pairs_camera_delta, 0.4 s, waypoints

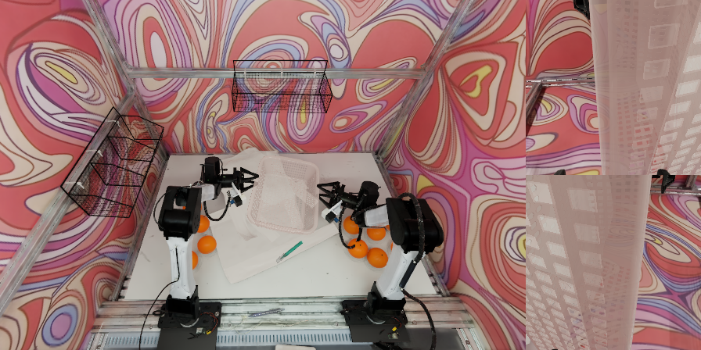R 233 67 925, -88 -29 37, -11 -64 -76, 62. L -33 21 941, 99 -3 11, -7 61 79, 48. Camera 881, 0 -63 -77

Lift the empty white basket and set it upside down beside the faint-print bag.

R: position x=+0 y=+1 z=+1 rotation rx=-0.5 ry=+0.2 rz=-0.1 grip=-19 | L: position x=+0 y=+0 z=+0 rotation rx=-0.1 ry=+0.0 rz=+0.0 grip=-19
